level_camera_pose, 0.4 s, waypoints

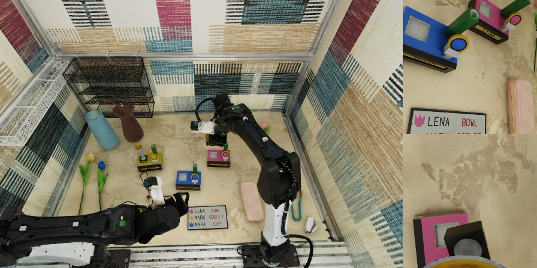R 38 696 537, -32 90 29, 12 -27 96, 61. L -90 688 264, 37 60 71, 80 -59 8, 78. Camera 887, -1 78 62, 100 1 0
R509674384468590529512473596061 L478672316537560571580441508078

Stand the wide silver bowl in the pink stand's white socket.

R512686386478597511529496596021 L475670312527533590581442497079
